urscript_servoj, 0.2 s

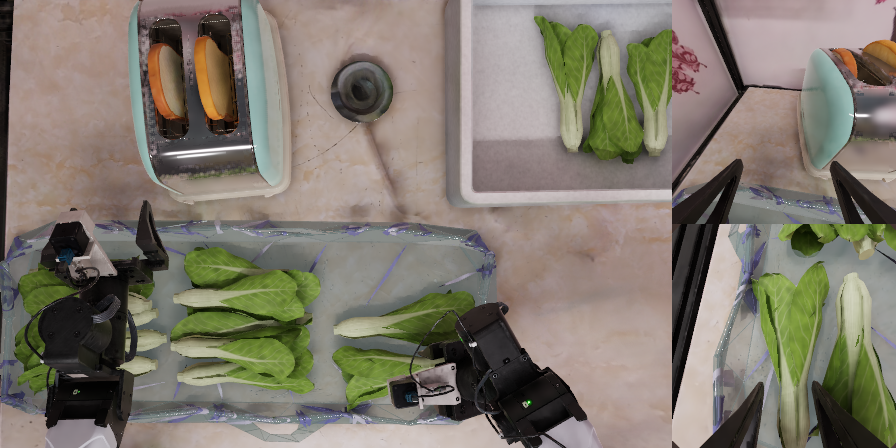R joints 31 87 42 -33 -29 -65, 190 -98 37, -9 50 -86, 99 14 -1, 51. L joints 2 82 32 28 -3 -3, 410 328 145, 93 9 -36, 10 -99 2, 94. Camera 366 10 953, 4 3 -100, 0 -100 -3
servoj([0.5344, 1.5183, 0.7335, -0.5806, -0.4985, -1.1267]) # right
rq_move(116) # right
servoj([0.0289, 1.4299, 0.5546, 0.4947, -0.0457, -0.0520]) # left
rq_move(0) # left

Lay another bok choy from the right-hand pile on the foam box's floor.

servoj([0.5656, 1.5754, 0.7121, -0.4771, -0.4692, -1.0789]) # right
rq_move(114) # right
